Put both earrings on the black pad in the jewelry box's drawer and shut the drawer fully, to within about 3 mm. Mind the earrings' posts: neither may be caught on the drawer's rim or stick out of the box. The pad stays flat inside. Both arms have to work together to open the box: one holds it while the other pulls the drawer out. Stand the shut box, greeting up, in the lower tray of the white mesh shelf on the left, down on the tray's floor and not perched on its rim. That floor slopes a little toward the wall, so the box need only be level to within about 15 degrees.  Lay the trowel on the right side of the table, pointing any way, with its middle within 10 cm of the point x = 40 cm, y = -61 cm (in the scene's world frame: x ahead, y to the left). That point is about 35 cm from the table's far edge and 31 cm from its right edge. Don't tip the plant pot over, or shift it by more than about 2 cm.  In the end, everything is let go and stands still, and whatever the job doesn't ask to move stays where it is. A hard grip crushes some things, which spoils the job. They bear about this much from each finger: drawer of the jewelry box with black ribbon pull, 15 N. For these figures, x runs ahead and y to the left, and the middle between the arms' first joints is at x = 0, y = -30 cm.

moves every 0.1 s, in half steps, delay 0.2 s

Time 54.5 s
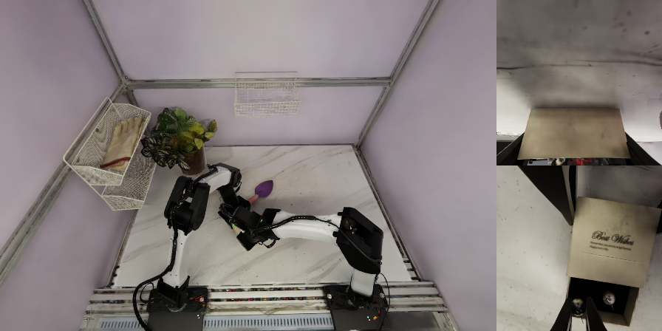C551 R496711329474594522571503570012 L489717348530586458581500559078

R508528510510506497500
R508526510510506497500
R508520510508506499500
R508514510508506499500
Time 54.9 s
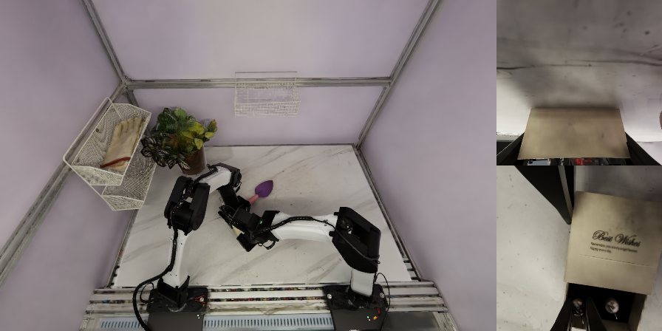C551 R496714329475594522571503570012 L489717348530586458581500559078

R506510509508506499500
R506508509508506499500
R509508509508506499500
R509510509508506496500
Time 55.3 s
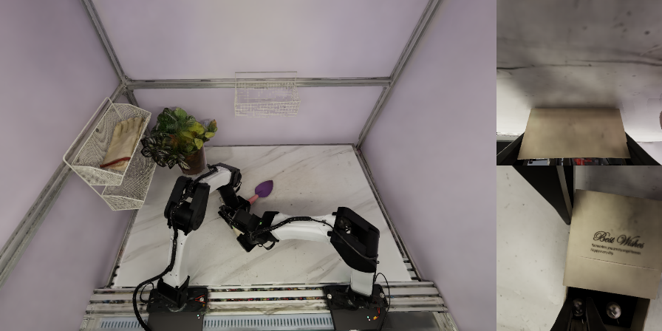C551 R495715329474594522571503570012 L489717348530586458581500559078

R508508506507504497500
R504502505506504499500
R503502502
hold
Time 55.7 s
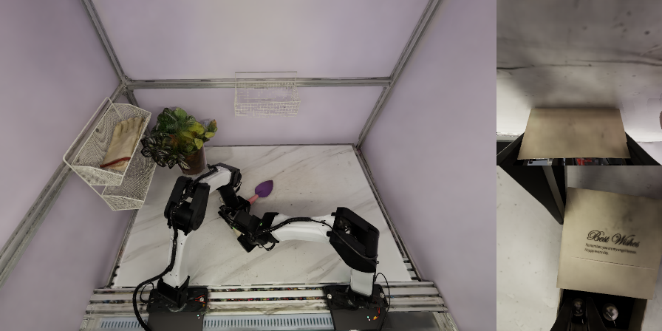C551 R496716330476594525572501569012 L489717348530586458581500559078

hold
hold
hold
hold
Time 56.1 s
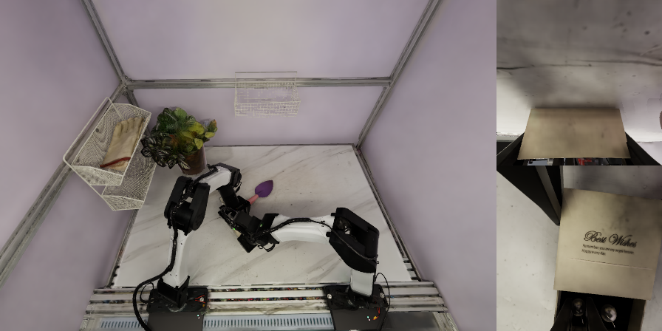C551 R496716331476593527573500568012 L489717348530586458581500559078

R501498498498498499514
R501498498498498499506
R505456496502500501500
R507414493505500503500
R520408482517506514500
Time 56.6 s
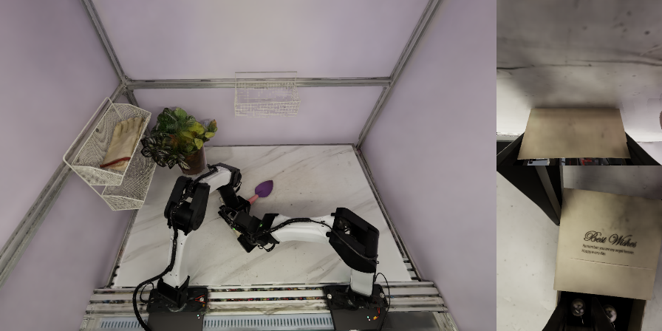C551 R497716330476593526573500568020 L489717348530586458581500559078

R523410474529510528500
R535442468536514532500
R537472472539516535500
R527484482541518539500
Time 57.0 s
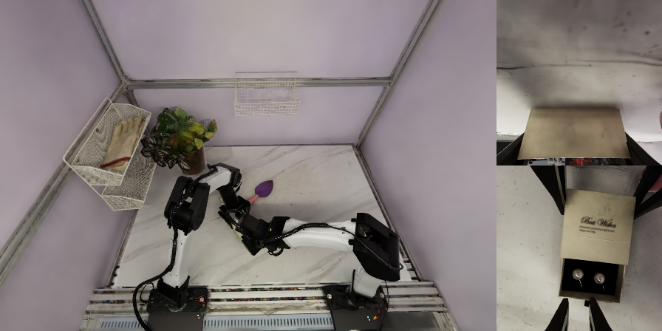C551 R502707325472590533574498567018 L489717348530586458581500559078

R518482488544520545500
R494490505535518541500
R476496520525516537500
R465502529518512530500
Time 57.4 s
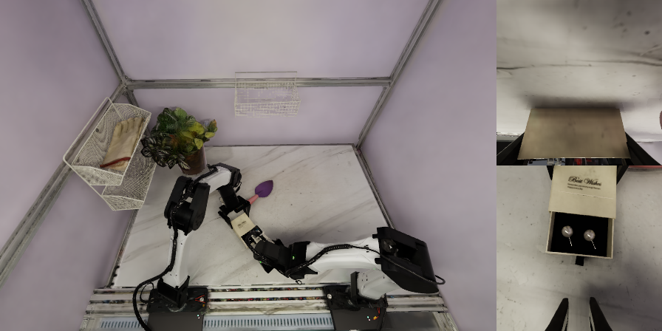C551 R512712318466581549576493564018 L489717348530586458581500559078

R468510524511508522500
R476510517509506516500
R475500519507504515500
R474494523505504513500
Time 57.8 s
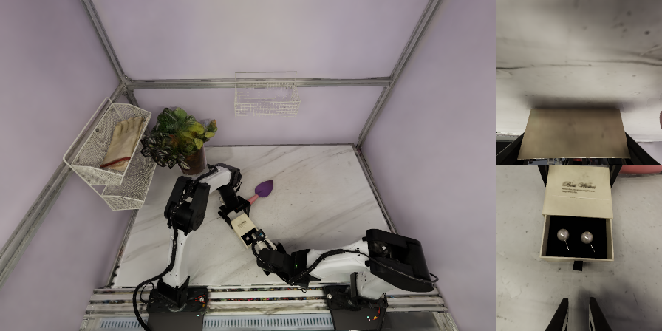C551 R511715319462574556579496561018 L489717348530586458581500559078

R477494526505504511500
R477496526504502508500
R479496527503502507500
R476494527503500507500
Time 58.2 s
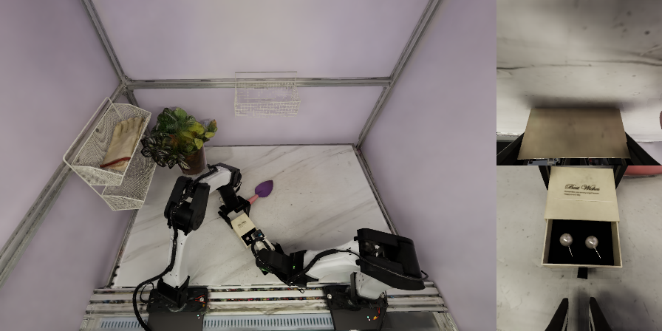C551 R509717320460572557580498560018 L489717348530586458581500559078

R472488522504498508500
R471484517504498508500
R469482513503498510500
R472482512501498508500
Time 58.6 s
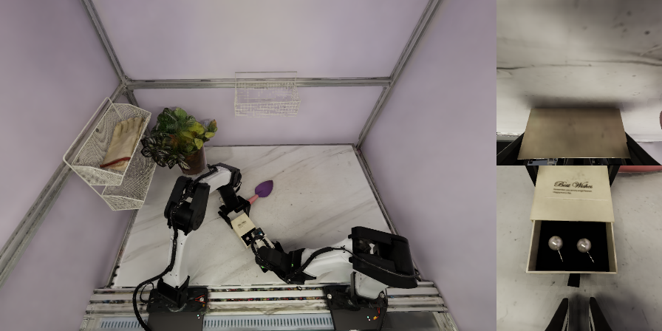C551 R509719323461572558581497558018 L489717348530586458581500559078

R475482512501498508500
R476482510503498507500
R480486508503498507500
R487492505
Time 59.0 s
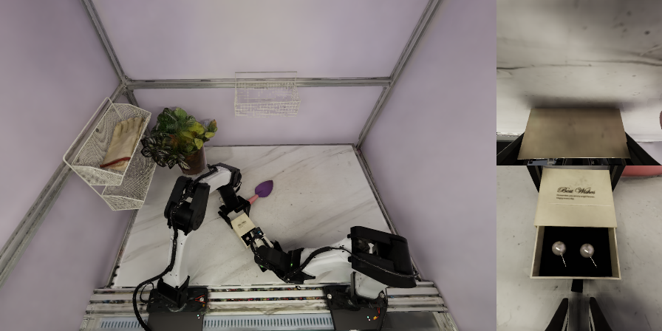C551 R507718323460571558581498558018 L489717348530586458581500559078

R496498502
hold
hold
hold
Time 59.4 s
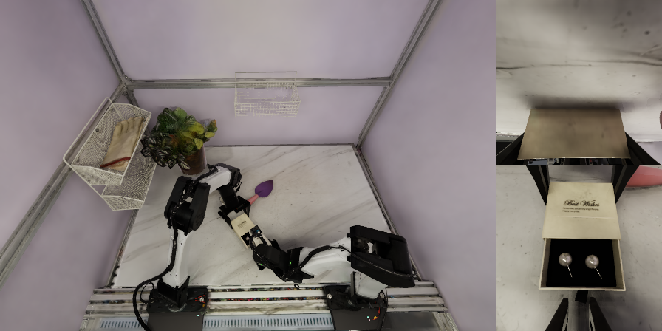C551 R505717324458569558581499559018 L489717348530586458581500559078

R497500505500500500514
R493502510500502500514
R492502511500502500508
R491504513
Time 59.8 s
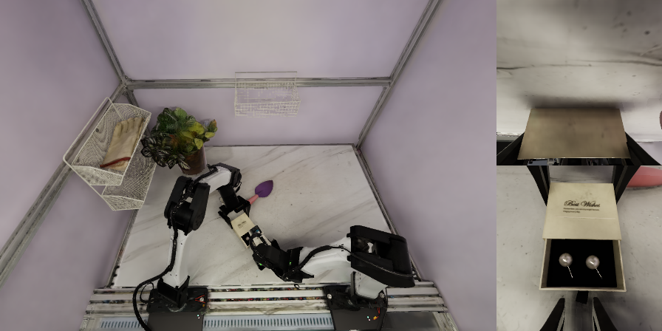C551 R505717325458569558581499559028 L489717348530586458581500559078

R492504511
R492504511
R490500515
R486496517
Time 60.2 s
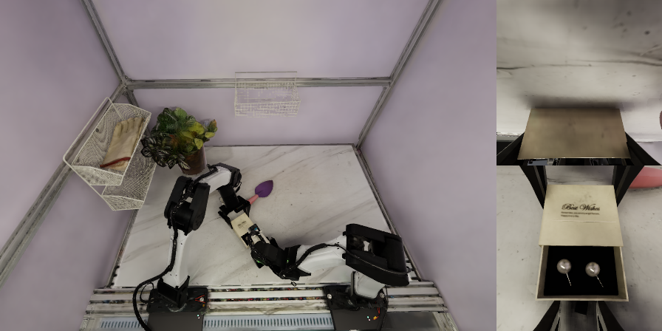C551 R504718326459570558581499559032 L489717348530586458581500559078

R487494515
R484492516
R484492516
R484492516
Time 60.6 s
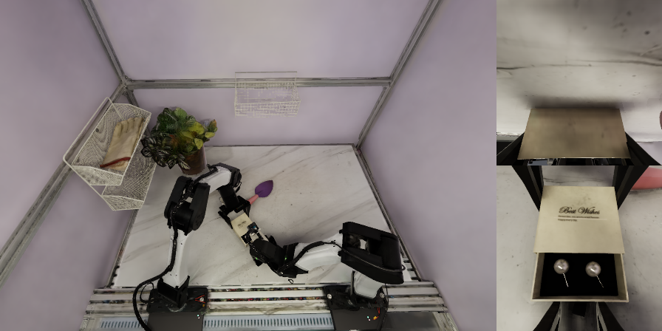C551 R503719328459570558581498559032 L489717348530586458581500559078

R484494516
R484494516
R484494516
R484492516
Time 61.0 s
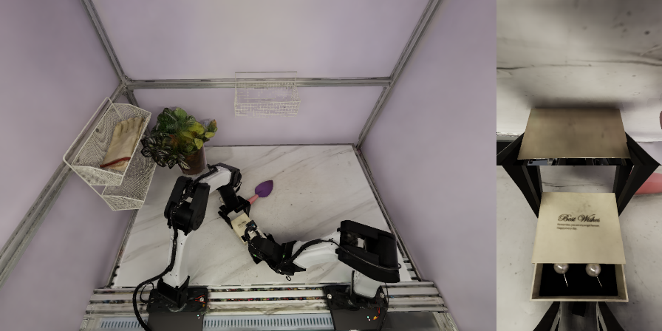C551 R502719330459570558581498559032 L489717348530586458581500559078

R483492517
R482492515
R482494515
R484494516
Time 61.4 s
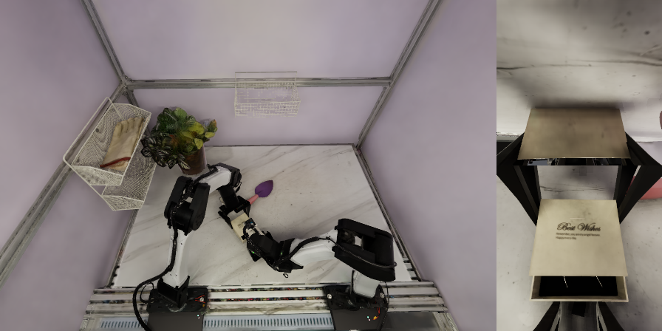C551 R500719332459570558581498559032 L489717348530586458581500559078

R484494516
R484494516
R484494516
R485494514
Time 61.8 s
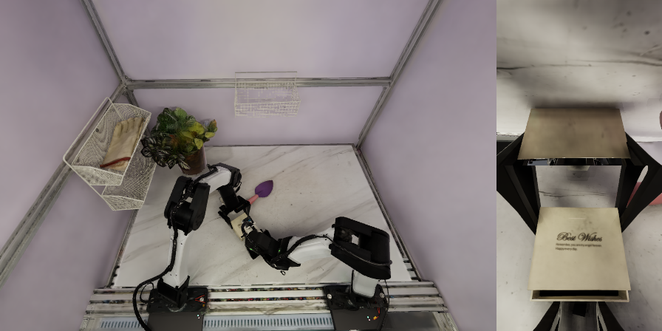C551 R499719334459570558581498559032 L489717348530586458581500559078

R486494517
R486494517
R487494515
R482492519
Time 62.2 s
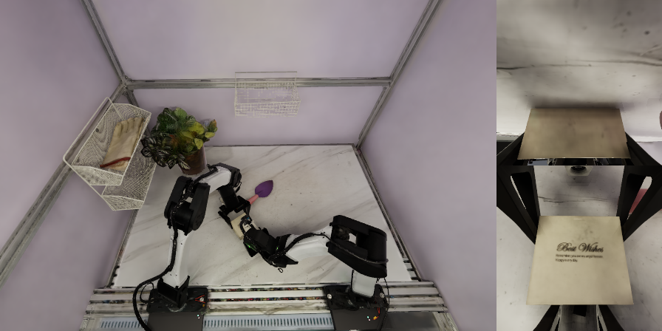C551 R497719336459570558581499559032 L489717348530586458581500559078

R480490525
R500500500500500500500
R500500500500500500500
hold
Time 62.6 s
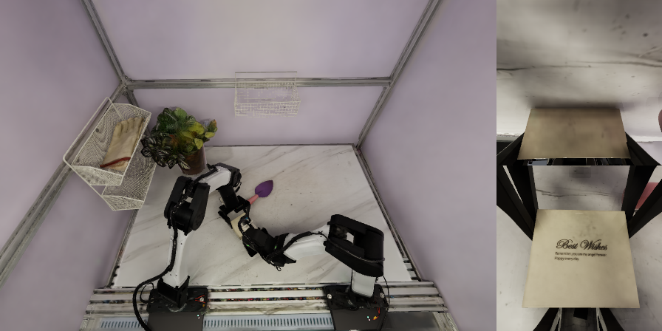C551 R497720336460572557580498559032 L489717348530586459581500559078

hold
R513478482
R527458465
R541438448
R538448456
R556462466500508497500
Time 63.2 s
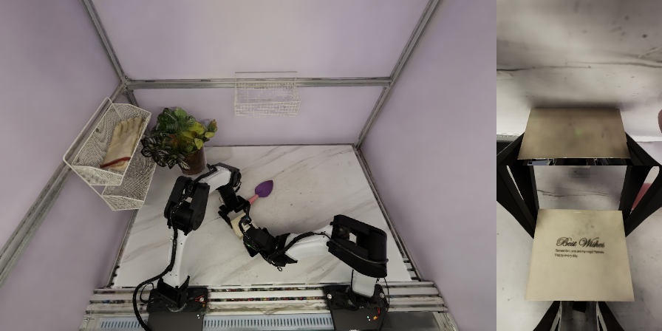C551 R498718334460572556580498560032 L489717348530586459580500559078

R582478477497512493500
R602480474495514489500
R605476486497516493500 L498470499500502500500
R605482500497520493500 L497440500
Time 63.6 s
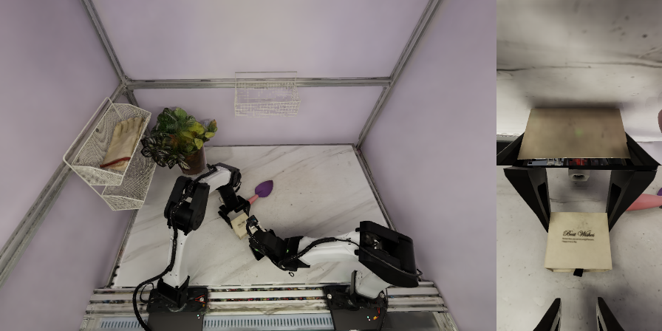C551 R503710330458571557580500560032 L489717348530586459580500559078

R610496506496520492500 L496412499501504498500
R590506507497518490500 L499412502
R590504504496516492500 L492422501508514496500
R593502504496516492500 L483432500512524494500
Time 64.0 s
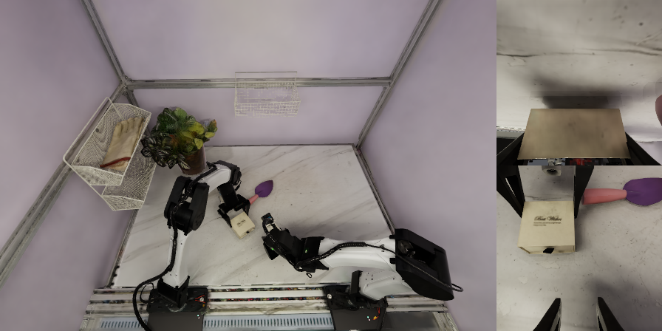C551 R517704330462571559584500554032 L488714348528586457581503559078

R609500505496518492500 L475436504517532493500
R582502501495512494500 L479442505516528491500
R579506495493510493500 L477442508519530491500
R585510494492508490500 L476444510520532489500
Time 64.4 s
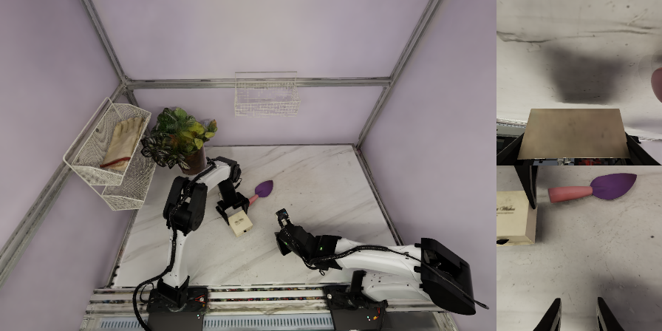C551 R529701333467571562589501546032 L486710348524587456585503552078

R601510495492510490500 L473446510520536489500
R576510492492506490500 L480448511517528490500
R573512490491504491500 L479448512519530491500
R580516490490504490500 L476448510520534489500
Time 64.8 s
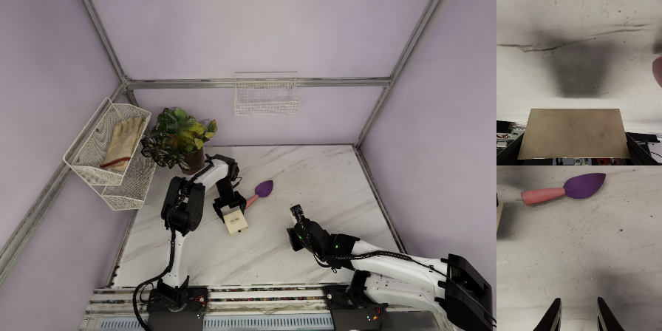C551 R541699335472571565592501539032 L482708349519588457591500540078

R596512492490508490500 L472444512520538489500
R570512488491504491500 L478446511517530490500
R565516484489502492500 L478448511517532490500
R573520483487502491500 L476448510519534491500
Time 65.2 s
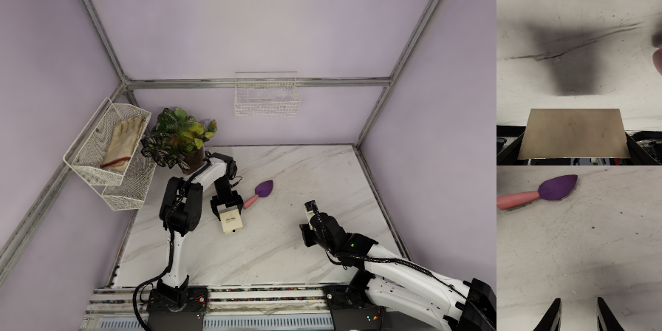C551 R553696338477571566595502532032 L479706349515590458596497527078

R593514489489506492500 L473446510520538489500
R563516483490500493500 L479448512517530490500
R554520482487496494500 L478448511517532490500
R556518483486496495500 L476448513516536491500
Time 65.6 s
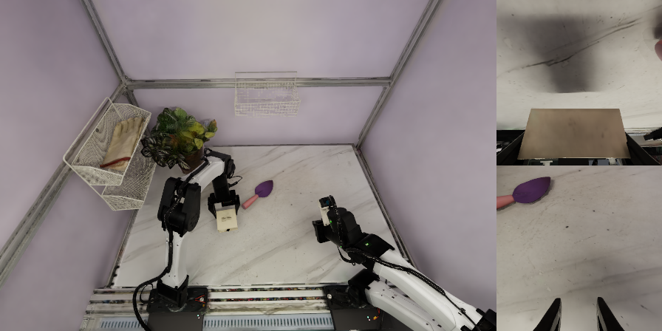C551 R566694340483571568597501524032 L475705350510591460599495514078

R578512489488504496500 L472448512517540493500
R551510487490498498500 L479448512516532491500
R540498489493494500500 L476448510516532491500
R542492495494492501500 L475446512516534491500
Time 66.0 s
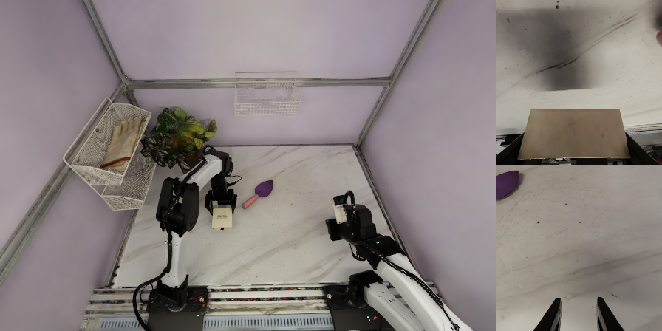C551 R579695340490575566599499516032 L472703351506592461600493499078

R565482502496500502500 L472444512517538493500
R540486499 L478448511517532493500
R533490499496492502500 L478448511516532491500
R537490499495492504500 L475448512515536493500
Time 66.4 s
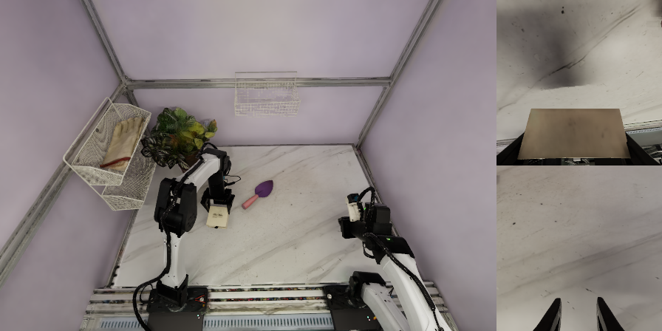C551 R591693341495575565600499510032 L468702352501593463599493485078

R563486505495500504500 L470448511515540493500
R538486505 L478450511515532493500
R503492500500490503500 L472444512516538494500
R479496495502486504500 L465442515518546495500
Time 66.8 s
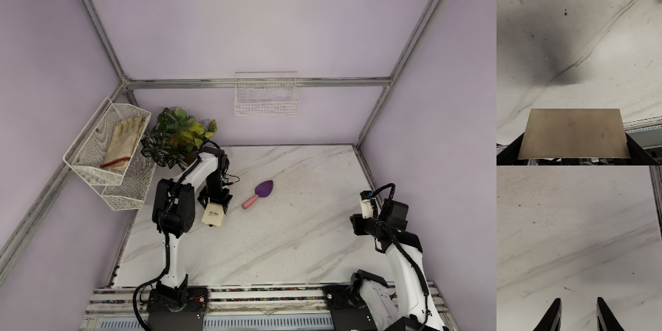C551 R602692342498578563600499505032 L465700353497594466595492471078

R480496493502490504500 L457438519518556495500
R481498492501492506500 L452434520518560495500
R484500491499494504500 L451432522517562497500
R486500492499496504500 L451432522517564500500
